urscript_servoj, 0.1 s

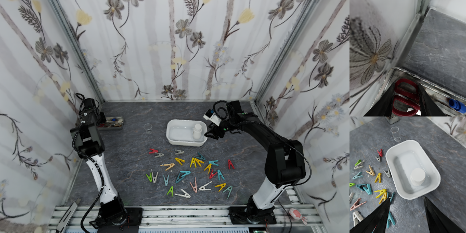R joints 10 100 76 -41 -36 -41, 383 -136 147, 24 64 -73, 87 -47 -13, 65. L joints 24 140 114 -33 -1 -4, 545 549 28, 46 23 -86, 44 -90 -1, 44. Camera -127 56 891, 64 -1 -77, -1 -100 0
servoj([0.1713, 1.7516, 1.3350, -0.7132, -0.6326, -0.7139]) # right
rq_move(78) # right
servoj([0.4154, 2.4519, 1.9959, -0.5689, -0.0123, -0.0612]) # left
rq_move(136) # left

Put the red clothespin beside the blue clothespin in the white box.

servoj([0.1717, 1.5925, 1.1699, -0.6275, -0.4514, -0.5010]) # right
rq_move(77) # right
servoj([0.4165, 2.4486, 2.0083, -0.5955, -0.0072, -0.0623]) # left
rq_move(255) # left
